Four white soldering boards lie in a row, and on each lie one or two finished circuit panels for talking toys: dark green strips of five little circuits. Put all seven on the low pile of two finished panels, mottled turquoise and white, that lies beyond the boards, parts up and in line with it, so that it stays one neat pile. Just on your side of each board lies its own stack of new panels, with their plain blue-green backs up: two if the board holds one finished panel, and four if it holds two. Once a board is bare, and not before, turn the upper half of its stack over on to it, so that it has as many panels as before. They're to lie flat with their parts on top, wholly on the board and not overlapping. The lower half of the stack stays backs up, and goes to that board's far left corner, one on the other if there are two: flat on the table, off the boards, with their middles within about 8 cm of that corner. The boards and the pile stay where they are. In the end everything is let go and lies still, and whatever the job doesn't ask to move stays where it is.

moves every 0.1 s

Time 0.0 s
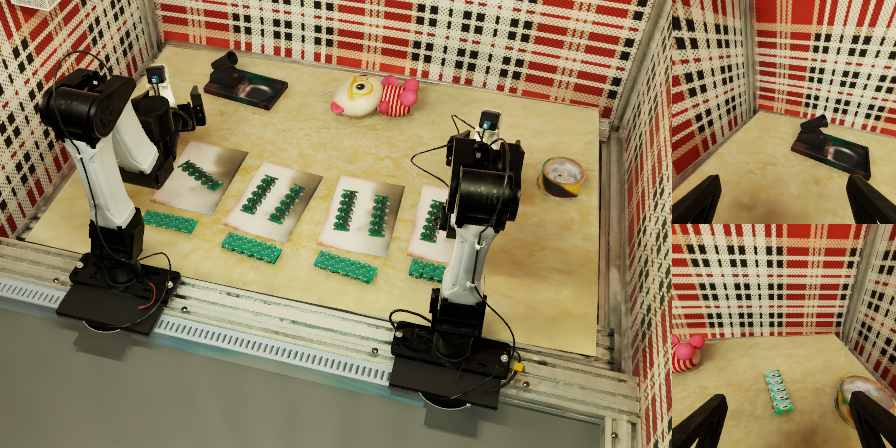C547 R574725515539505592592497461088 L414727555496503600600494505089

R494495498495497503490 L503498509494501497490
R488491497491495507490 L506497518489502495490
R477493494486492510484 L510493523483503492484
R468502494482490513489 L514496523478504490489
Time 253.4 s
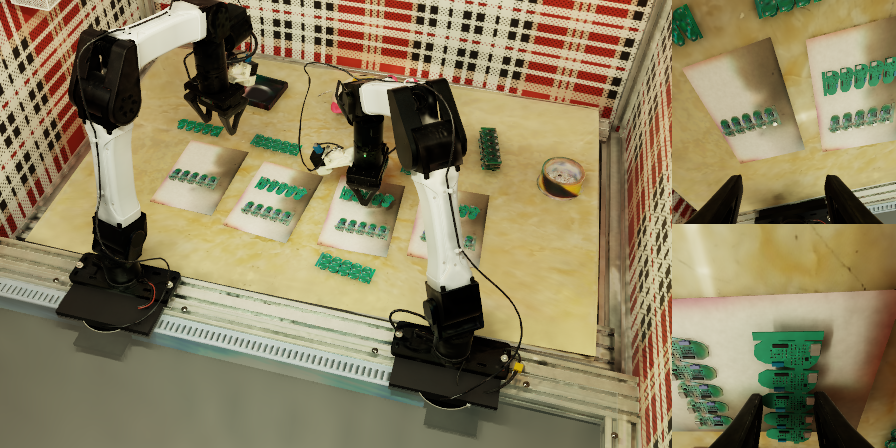C547 R515761511501600500527500596036 L440730528499600499582501443058

R498496502
R499497501
hold
hold
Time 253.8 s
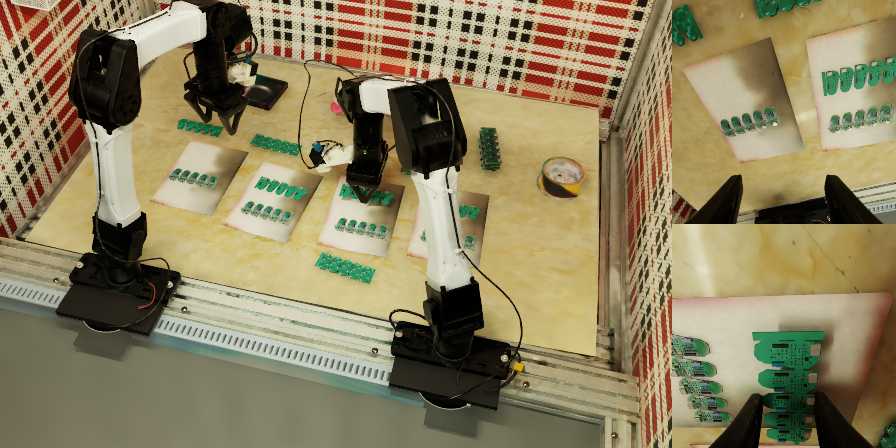C547 R514760511500600500526500597036 L440730528499600499582501443058

hold
hold
hold
R500507504
R502514508
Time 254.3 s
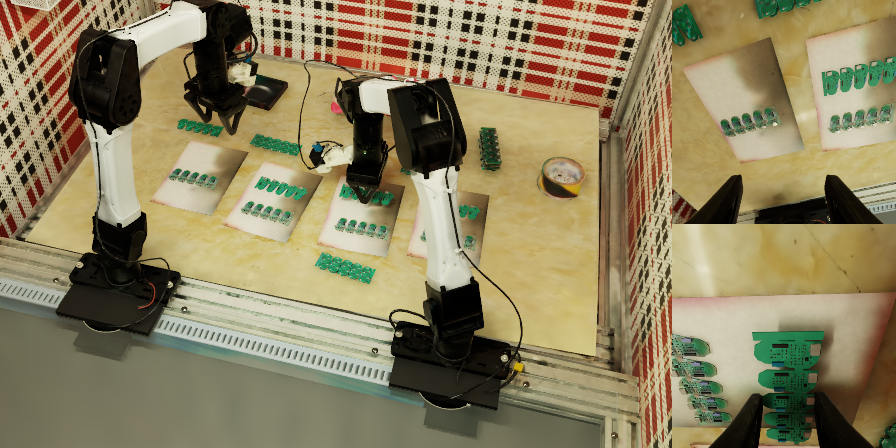C547 R515761511501600499526501597036 L440730528499600499582501443058

R502515508
R501513507
R499505506
R498501505503501501490
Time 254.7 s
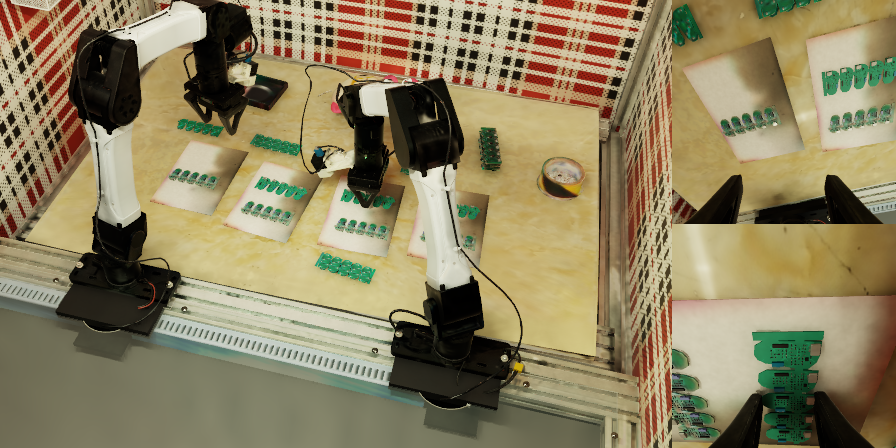C547 R515765513501600498526502596036 L440730528499600499582501443058

R499501504502501501522
R499501503502501501522
R499501502501501501516
R499501502
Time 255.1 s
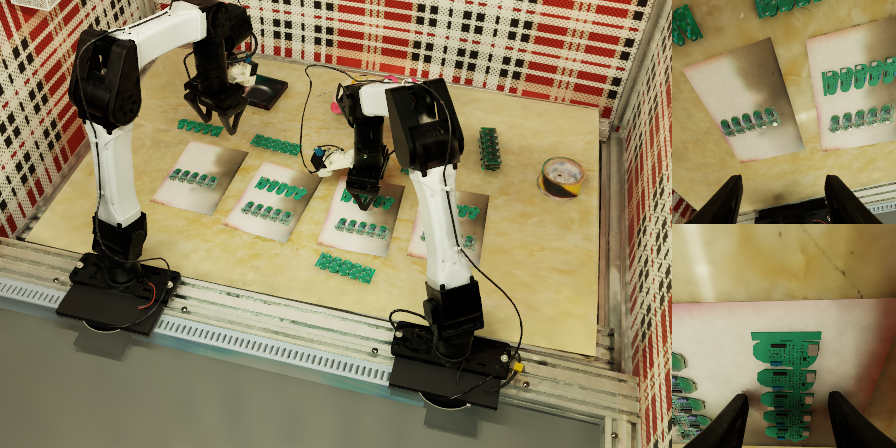C547 R515765513501600499526501596057 L440730528499600499582501443058

R499500501
R500499501
R500490500
R500481499
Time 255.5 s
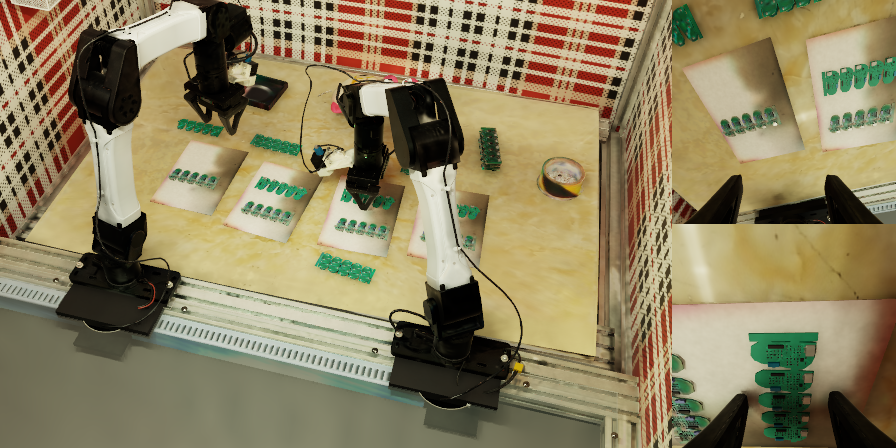C547 R515764513501600499526501596057 L440730528499600499582501443058

R498472493501501502500
R497466486502502504500
R495467472502503505500
R492470459503503507500
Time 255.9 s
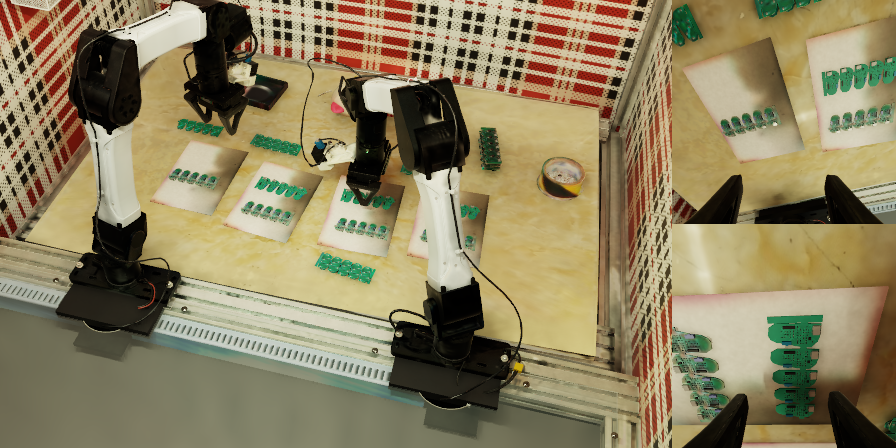C547 R515758509498600500528500596057 L440730528499600499582501443058

R491477455502503507500
R486484456503503508500
R483488460504503508500
R484491462504503508500
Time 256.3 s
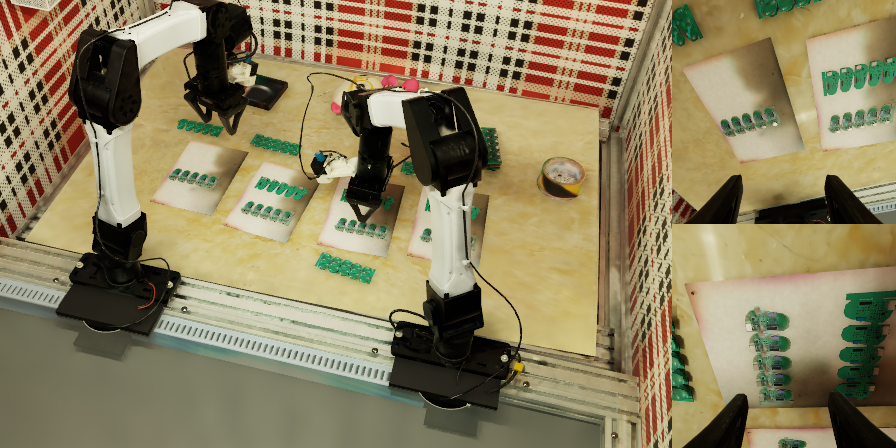C547 R513755494493600500530502595057 L440730528499600499582501443058

R485491462505504509500
R485491461506504509500
R485492462506504509500
R484493466505504509500
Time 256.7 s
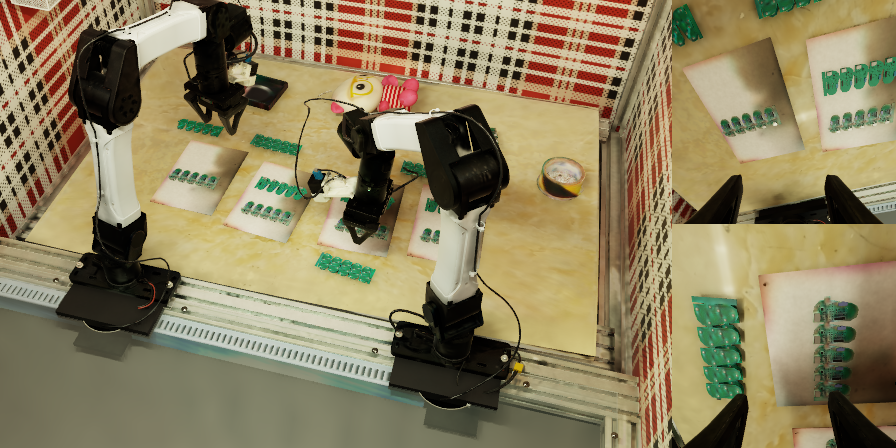C547 R511754480487599503532501595057 L440730528499600499582501443058

R486495472505504508500
R488496476504504507500
R490496480503503506500
R491496485503503506500
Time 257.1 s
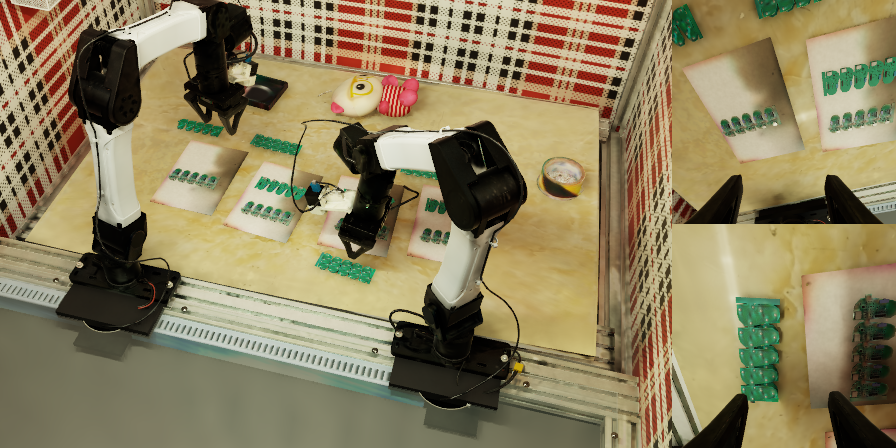C547 R508754472483598506535501594057 L440730528499600499582501443058

R493496490503503505500
R493498491502502504500
R493498492503501504500
R493499492503501504500
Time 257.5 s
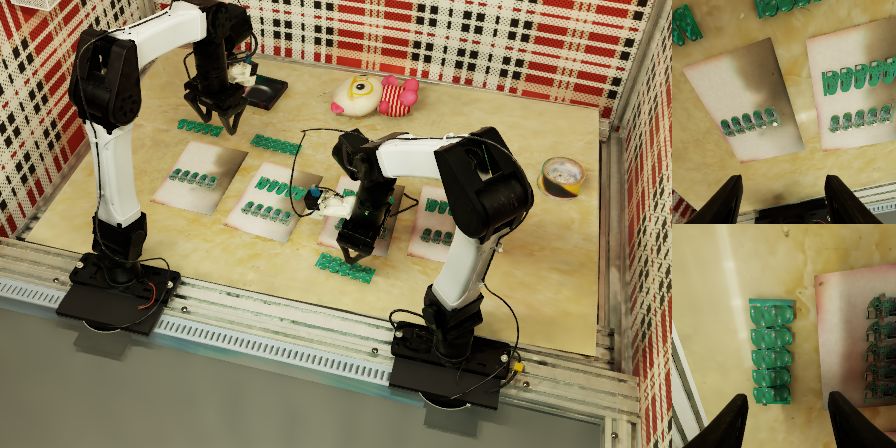C547 R508755469481598506536501593057 L440730528499600499582501443058

R494498491503501504500
R494498492503501504500
R494498492503501504500
R495498494502501504500
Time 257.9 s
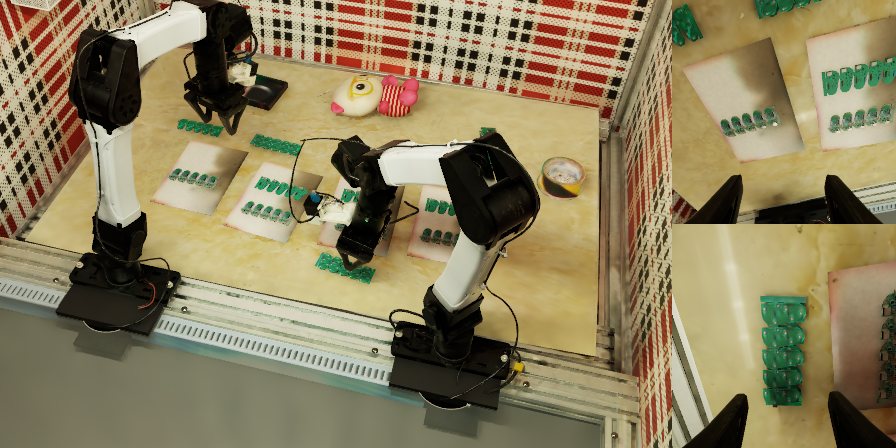C547 R507755466480598507537501593057 L440730528499600499582501443058

R495497497502500503500
R495496500502500503500
R495496500502500503500
R496496500502500503500
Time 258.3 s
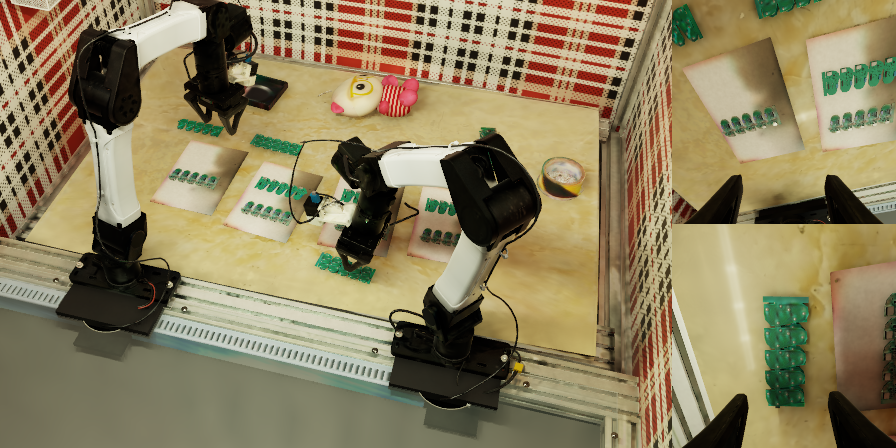C547 R507755466479598508538501593057 L440730528499600499582501443058

R496496499502500503500
R497497499
R498498499
hold
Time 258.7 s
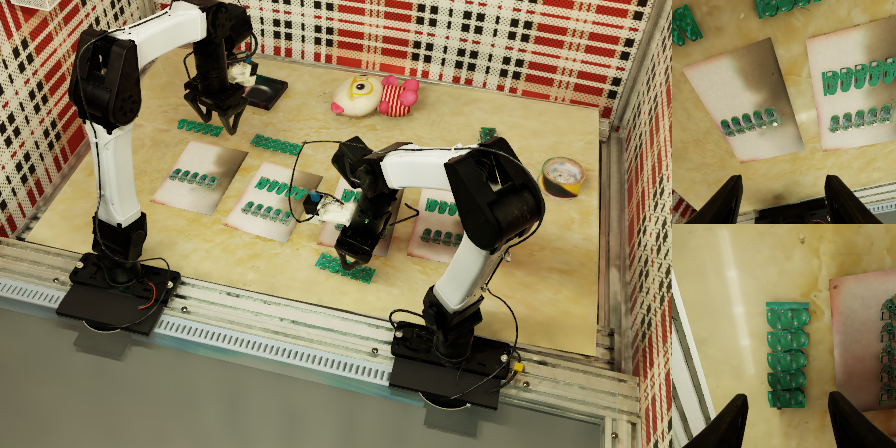C547 R506754466477597509538500593057 L440730528499600499582501443058

hold
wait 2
R495509502500502499500
R492516504500503500500
R490520506500504499500
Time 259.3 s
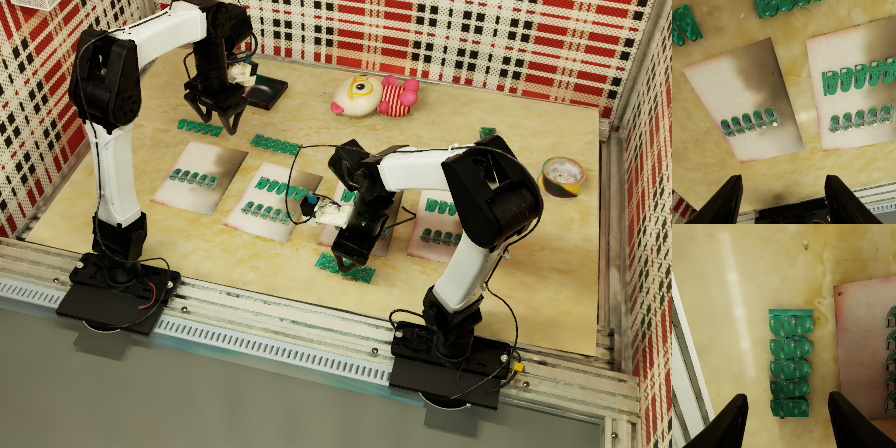C547 R504757465476597509538501592057 L440730528499600499582501443058

R495516506500504499500
R496513507501503499500
R499513506502502499500
R500515505
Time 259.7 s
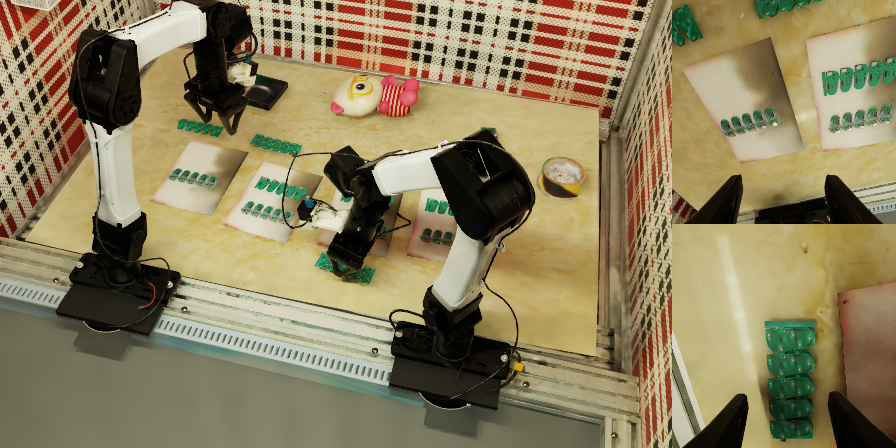C547 R502761466476597510540501591057 L440730528499600499582501443058

R501515504
R501512504
R501511504
R502512504
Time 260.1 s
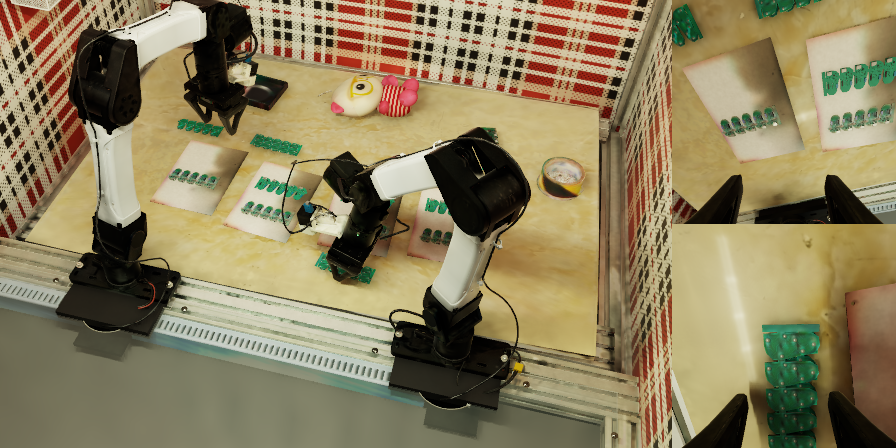C547 R502763466475596510540501591057 L440730528499600499582501443058

R503512503
R503510503
R503507503
R503505503
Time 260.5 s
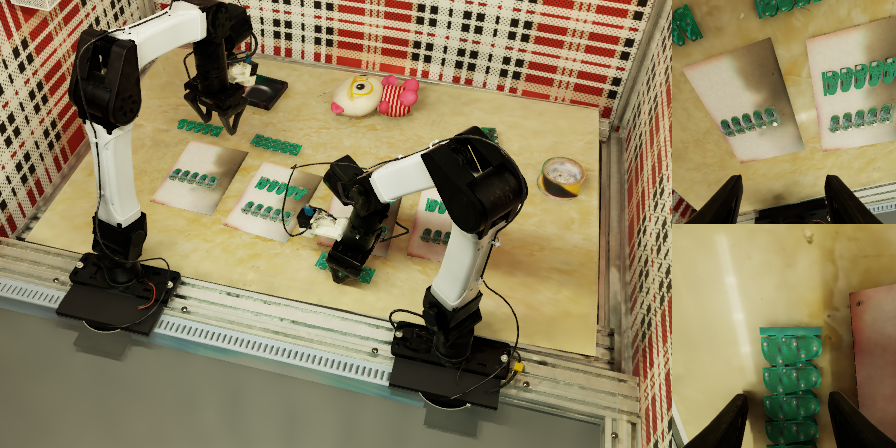C547 R502765466475596510540501591057 L440730528499600499582501443058

R503505503500502497500
R504505502500502497500
R504504502
R503504502
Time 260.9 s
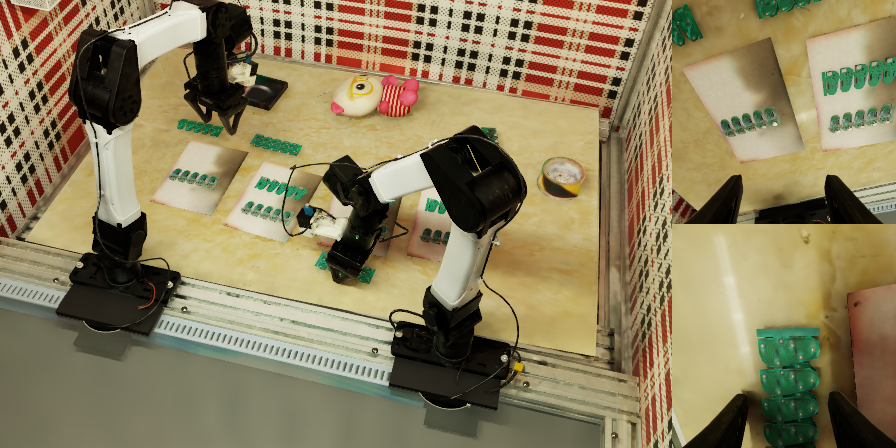C547 R502765467476596511541500591057 L440730528499600499582501443058

R503503501
R502503501
R502503500
R502503500
R503503500
R503503499
R503503499
R503503500
R503503499
R502503500
R501502500499500499490
R500501500499500499490
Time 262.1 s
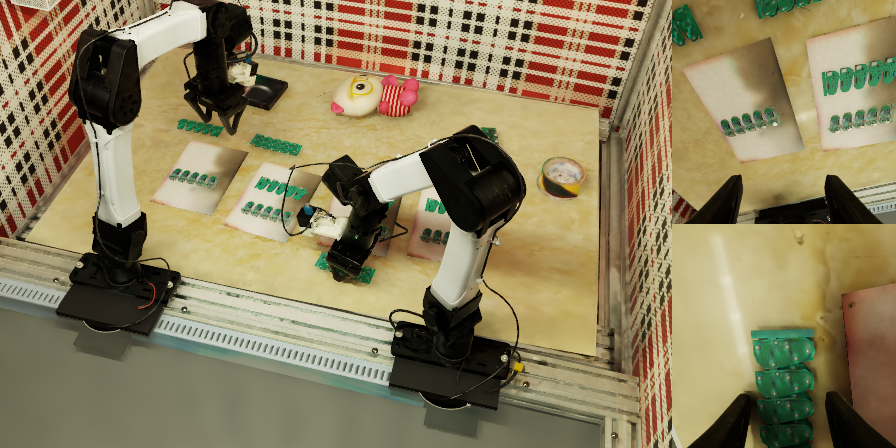C547 R502765467476596512542499591053 L440730528499600499582501443058

R501501499499500499489
R501501498498500499494
R501501498498500499492
R501501497498500499494
